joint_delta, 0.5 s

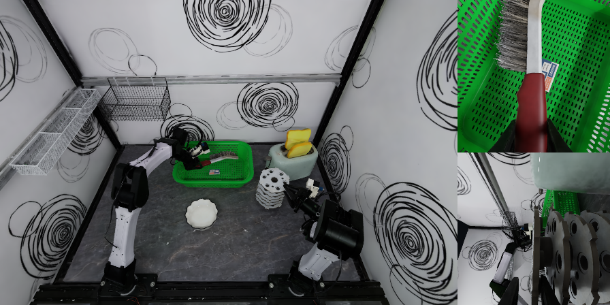R joints -29 94 14 88 -72 96, 311 -292 162, 73 68 3, 4 0 -100, 24. L joints -16 133 114 -47 25 45, 504 91 78, 23 -50 -84, -91 -41 -1, 31. Camera -148 -69 882, 67 1 -74, 0 -100 -1

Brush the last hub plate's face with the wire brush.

R446474471464476499501 L499527436577495495469
